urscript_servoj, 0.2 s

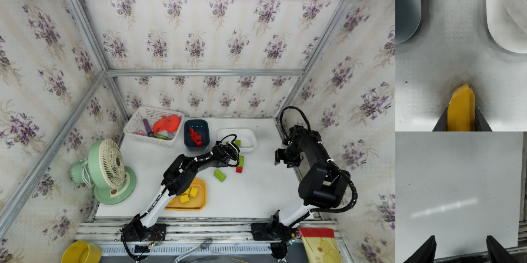R joints -19 98 82 -75 2 -1, 289 -396 126, -1 0 -100, -27 -96 1, 57. L joints -53 136 109 -47 -21 -48, 366 -66 22, 45 4 -89, 0 -100 -4, 23. Camera -123 64 889, 64 -1 -77, -1 -100 1
servoj([-0.3259, 1.7187, 1.4325, -1.3075, 0.0328, -0.0248]) # right
rq_move(92) # right
servoj([-0.9319, 2.3718, 1.8995, -0.8226, -0.3701, -0.8458]) # left
rq_move(190) # left

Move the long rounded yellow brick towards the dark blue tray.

rq_move(91) # right
servoj([-0.8558, 2.2047, 1.6849, -0.6476, -0.2420, -0.5301]) # left
rq_move(255) # left
